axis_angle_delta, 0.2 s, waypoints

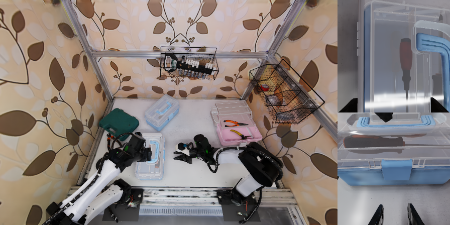R 200 23 77, 2 91 -42, 100 -3 -2, 25. L 188 206 129, 45 -19 -87, -1 -98 20, 77. Camera -130 60 882, 64 1 -77, 1 -100 0

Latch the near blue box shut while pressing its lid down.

right position: 0.0 0.0 0.1; gripper: 2.4
left position: -0.1 -0.1 -0.2; rotation: 0.11 0.90 -0.43 0.9; gripper: 6.3
